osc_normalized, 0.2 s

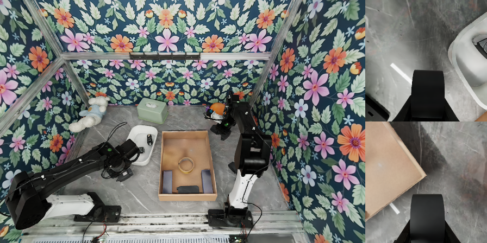R 406 -271 135, 20 27 -94, 84 -55 2, 34. L 180 224 104, 25 22 -94, 73 -68 4, 35. Camera -157 -83 882, 64 1 -77, 3 -100 1

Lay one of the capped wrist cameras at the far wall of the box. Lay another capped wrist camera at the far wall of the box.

[-0.047, 0.134, 0.003, -0.034, -0.014, -0.209, 1.00, 0.013, -0.064, 0.058, 0.012, 0.014, -0.070, 1.00]
